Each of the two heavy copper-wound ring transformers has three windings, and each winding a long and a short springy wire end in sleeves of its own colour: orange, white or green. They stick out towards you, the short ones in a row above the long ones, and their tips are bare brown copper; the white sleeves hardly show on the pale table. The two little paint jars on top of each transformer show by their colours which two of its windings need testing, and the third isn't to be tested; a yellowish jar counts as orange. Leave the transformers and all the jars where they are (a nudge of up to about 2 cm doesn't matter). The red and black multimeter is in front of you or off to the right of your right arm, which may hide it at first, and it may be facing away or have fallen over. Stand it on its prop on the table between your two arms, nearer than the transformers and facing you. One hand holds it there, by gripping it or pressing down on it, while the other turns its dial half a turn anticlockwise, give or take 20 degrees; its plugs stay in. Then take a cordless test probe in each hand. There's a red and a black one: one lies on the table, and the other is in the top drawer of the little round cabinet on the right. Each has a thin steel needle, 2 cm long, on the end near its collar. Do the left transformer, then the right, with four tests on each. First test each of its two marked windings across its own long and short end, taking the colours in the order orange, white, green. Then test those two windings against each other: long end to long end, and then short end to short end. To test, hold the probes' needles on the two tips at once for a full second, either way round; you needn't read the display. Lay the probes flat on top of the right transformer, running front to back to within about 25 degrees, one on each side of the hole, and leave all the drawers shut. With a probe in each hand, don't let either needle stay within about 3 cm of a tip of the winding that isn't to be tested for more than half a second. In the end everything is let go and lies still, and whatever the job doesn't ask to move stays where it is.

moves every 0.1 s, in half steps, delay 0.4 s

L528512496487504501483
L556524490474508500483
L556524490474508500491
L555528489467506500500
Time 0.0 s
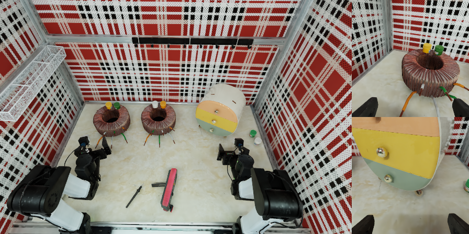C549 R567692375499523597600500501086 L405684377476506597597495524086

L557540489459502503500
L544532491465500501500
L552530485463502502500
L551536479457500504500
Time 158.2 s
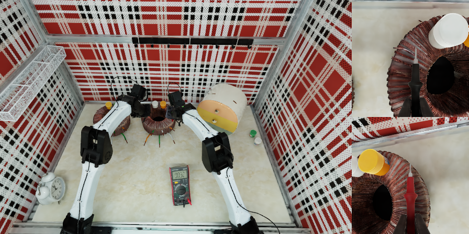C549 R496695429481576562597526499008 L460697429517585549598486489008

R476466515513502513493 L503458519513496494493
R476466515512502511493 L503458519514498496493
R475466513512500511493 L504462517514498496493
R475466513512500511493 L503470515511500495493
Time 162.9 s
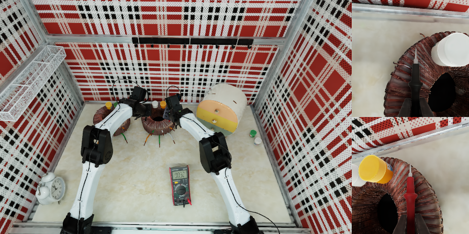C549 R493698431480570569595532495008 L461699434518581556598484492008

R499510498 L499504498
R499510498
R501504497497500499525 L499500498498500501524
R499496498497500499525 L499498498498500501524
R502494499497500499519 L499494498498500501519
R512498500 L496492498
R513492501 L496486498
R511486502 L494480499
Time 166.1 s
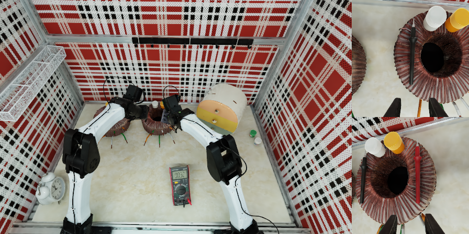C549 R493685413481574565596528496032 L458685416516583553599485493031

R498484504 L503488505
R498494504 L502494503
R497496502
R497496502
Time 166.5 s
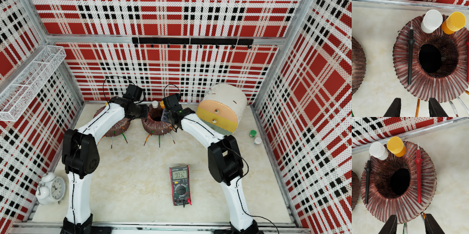C549 R493682413481572567595530495032 L459683416517582555599485493031

hold
R500504500 L503498501
R502508499 L501498502
R502508499
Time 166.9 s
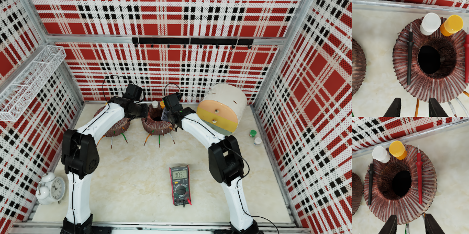C549 R493680414481571568595531495032 L459682416517581556598484493031

R502508499
R502508499
R502508499
R502508499
R502508499
R502508499
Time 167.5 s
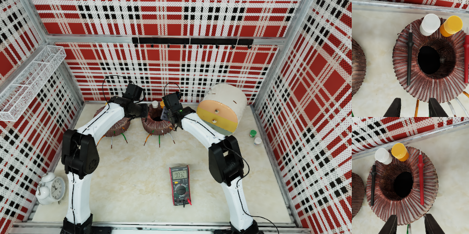C549 R492679414480570568595532495032 L459682416517581556598484493031

R502508499
R500508500
R500508500
R502508499
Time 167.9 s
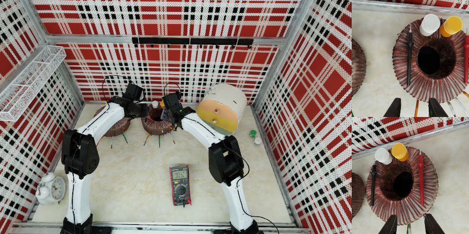C549 R492679414480570568595532495032 L459682416517581556598484493031

R500508500
R500506500
R500506500
R500506500
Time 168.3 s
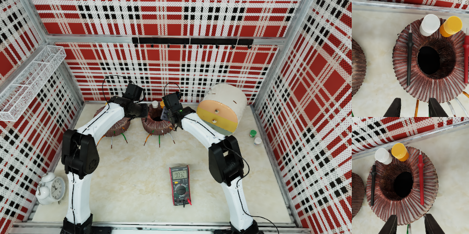C549 R492679414480570568595532495032 L459682416517581556598484493031

R500506500
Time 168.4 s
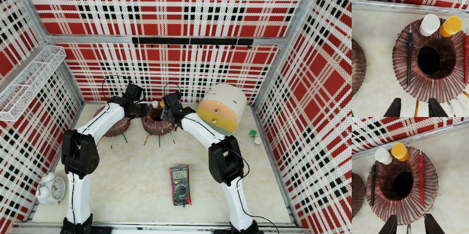C549 R492679414480570568595532495032 L459682416517581556598484493031

done
